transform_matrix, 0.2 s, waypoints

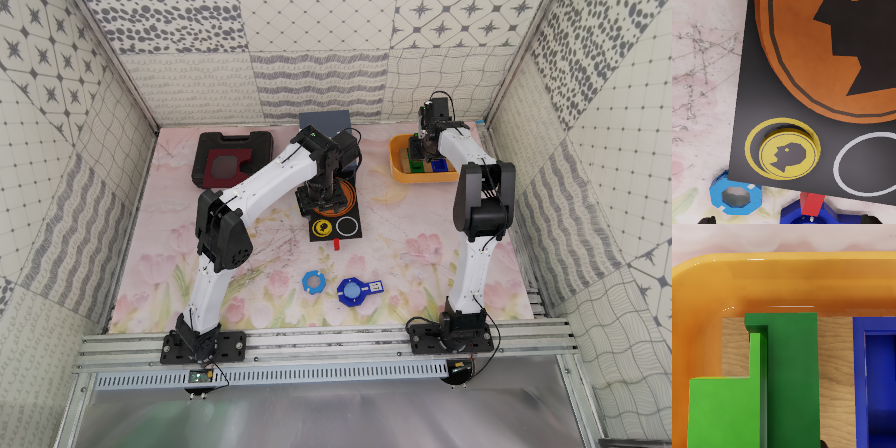R 523 -293 97, 50 1 -87, 2 -100 0, 24. L 291 5 155, 0 0 -100, 25 -97 0, 67. Camera -187 -10 941, 49 -2 -87, -4 -100 0
right matrix: 0.869 0.016 0.495 0.523 0.015 -1.000 0.006 -0.293 0.495 0.002 -0.869 0.097; gripper: 0.024
left matrix: 0.969 0.248 0.000 0.291 0.248 -0.969 -0.001 0.005 0.000 0.001 -1.000 0.155; gripper: 0.067

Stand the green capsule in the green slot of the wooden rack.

right matrix: 0.871 0.018 0.491 0.523 0.014 -1.000 0.013 -0.293 0.491 -0.004 -0.871 0.081; gripper: 0.013
left matrix: 0.967 0.255 0.005 0.292 0.255 -0.967 -0.013 0.005 0.001 0.014 -1.000 0.155; gripper: 0.066
